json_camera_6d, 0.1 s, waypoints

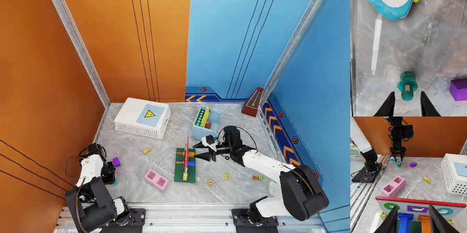R 100 168 779, -97 16 17, -2 -79 61, 46. L -329 324 834, 1 65 76, -30 -73 62, 38. Camera 900, 0 -64 -77
{"right": {"position": [0.100, 0.168, 0.779], "rotation": [-0.229, -0.590, -0.774, -0.020, -0.793, 0.609], "gripper": 0.046}, "left": {"position": [-0.329, 0.324, 0.834], "rotation": [-0.954, 0.234, -0.188, -0.301, -0.726, 0.618], "gripper": 0.038}}

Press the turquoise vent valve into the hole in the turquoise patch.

{"right": {"position": [0.077, 0.137, 0.737], "rotation": [-0.187, -0.632, -0.752, -0.125, -0.744, 0.656], "gripper": 0.047}, "left": {"position": [-0.327, 0.331, 0.843], "rotation": [-0.960, 0.223, -0.171, -0.281, -0.733, 0.620], "gripper": 0.038}}
